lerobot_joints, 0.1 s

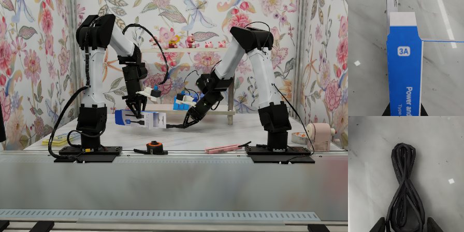R joints 32 111 60 -5 -27 -37, 335 -9 30, 18 65 -74, 97 -23 4, 45. L joints -19 95 67 -63 12 95, 257 179 84, -9 -19 -98, -91 41 0, 21. Camera -1071 -17 333, 98 4 -19, 4 -100 -1
{"right_j1.pos": 32.1, "right_j2.pos": 110.6, "right_j3.pos": 59.9, "right_j4.pos": -5.1, "right_j5.pos": -26.5, "right_j6.pos": -37.1, "right_grip.pos": 48, "left_j1.pos": -19.2, "left_j2.pos": 94.9, "left_j3.pos": 67.3, "left_j4.pos": -63.4, "left_j5.pos": 12.1, "left_j6.pos": 95.2, "left_grip.pos": 23}

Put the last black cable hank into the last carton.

{"right_j1.pos": 39.5, "right_j2.pos": 95.4, "right_j3.pos": 52.1, "right_j4.pos": 3.8, "right_j5.pos": -6.3, "right_j6.pos": -43.4, "right_grip.pos": 36, "left_j1.pos": -9.2, "left_j2.pos": 92.0, "left_j3.pos": 80.7, "left_j4.pos": -79.6, "left_j5.pos": 14.2, "left_j6.pos": 101.7, "left_grip.pos": 20}
